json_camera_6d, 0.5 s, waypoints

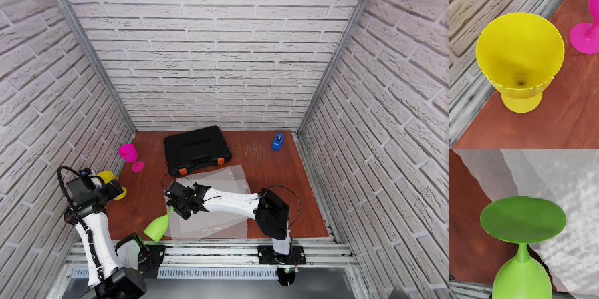R -215 259 774, -54 40 74, 71 69 15, 61. L -511 175 738, -42 -3 90, 82 -44 37, 94. Camera 891, 1 -63 -78
{"right": {"position": [-0.215, 0.259, 0.774], "rotation": [0.453, -0.604, 0.656, 0.708, 0.691, 0.148], "gripper": 0.061}, "left": {"position": [-0.511, 0.175, 0.738], "rotation": [-0.388, -0.897, -0.210, 0.818, -0.441, 0.370], "gripper": 0.094}}

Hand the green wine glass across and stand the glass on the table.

{"right": {"position": [-0.213, 0.266, 0.774], "rotation": [0.448, -0.608, 0.656, 0.728, 0.673, 0.127], "gripper": 0.060}, "left": {"position": [-0.511, 0.176, 0.740], "rotation": [-0.391, -0.896, -0.209, 0.817, -0.442, 0.371], "gripper": 0.094}}
